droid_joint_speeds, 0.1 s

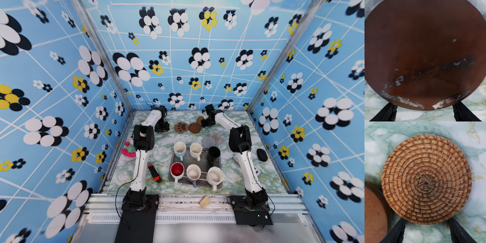R joints 17 149 130 -49 -1 -3, 560 -133 14, 34 12 -93, 33 -94 0, 57. L joints -8 148 131 -72 0 -16, 491 237 13, -1 0 -100, 13 -99 0, 73. Camera -46 67 798, 64 1 -77, 0 -100 -1

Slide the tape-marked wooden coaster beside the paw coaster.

[0.00, -0.18, -0.21, 0.01, 0.00, 0.00, 0.40, -0.02, -0.18, -0.11, -0.06, 0.00, -0.02, 0.22]
